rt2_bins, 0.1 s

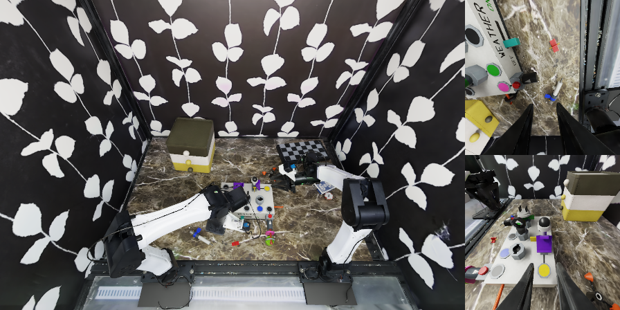R 332 -127 143, 3 94 -33, 100 -3 0, 33. L 143 113 141, 10 4 -99, -97 24 -9, 37. Camera -118 68 886, 63 -1 -77, 0 -100 1

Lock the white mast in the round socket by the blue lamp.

0 128 128 128 128 128 128 160 124 131 118 134 128 122 154
